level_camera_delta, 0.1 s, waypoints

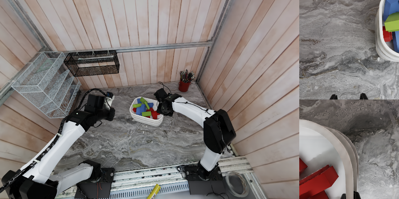R 80 690 444, -4 93 38, 94 17 -31, 6. L -245 590 392, 12 75 65, 96 9 -28, 24. Camera 805, -2 78 63, 100 3 0

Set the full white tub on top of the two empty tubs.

R497504499499498502494 L500501499500500500501
